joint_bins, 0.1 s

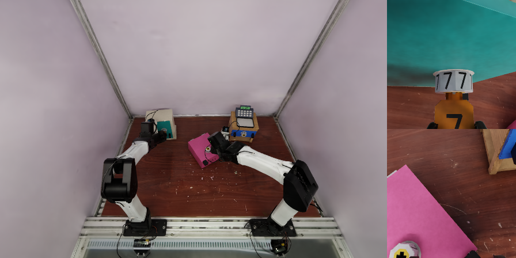R joints 45 97 73 -31 33 45, 373 -81 149, 72 -6 -69, -18 -98 -10, 56. L joints 0 98 64 -8 14 -20, 467 261 121, 71 -24 -66, 6 -91 40, 29. Camera -112 59 873, 64 1 -77, 0 -100 -2

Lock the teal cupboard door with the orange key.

128 128 128 128 128 128 150 123 129 131 123 115 134 0
